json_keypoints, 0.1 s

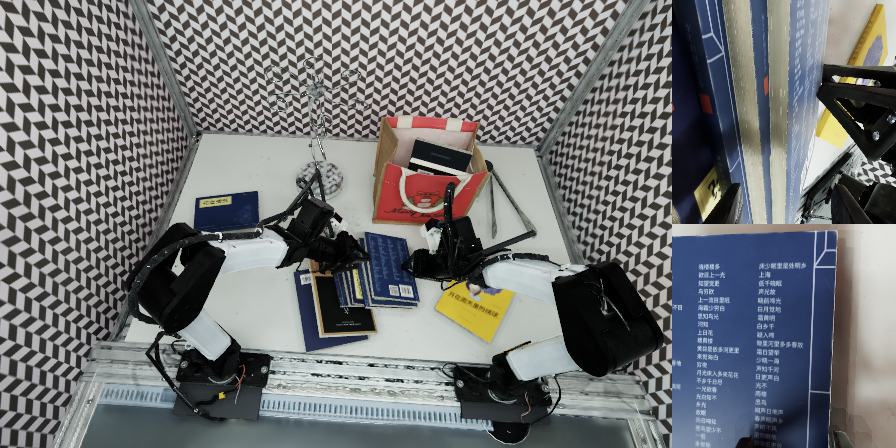R 261 -119 37, 31 53 -79, 14 -85 -51, 32. L 245 12 87, 11 -78 -62, 13 -61 78, 38. Camera -170 45 867, 55 3 -83, 6 -100 0
{"right": {"points": [224.2, -182.2, 132.0, 257.3, -96.7, 50.3, 264.5, -140.5, 23.8]}, "left": {"points": [231.4, 105.2, 161.7, 248.7, -5.6, 110.2, 241.1, 29.5, 64.7]}}

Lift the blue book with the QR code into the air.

{"right": {"points": [224.3, -155.4, 146.9, 258.4, -70.1, 65.4, 263.8, -113.9, 38.3]}, "left": {"points": [231.1, 105.4, 158.6, 248.5, -5.1, 106.8, 241.0, 29.2, 62.2]}}
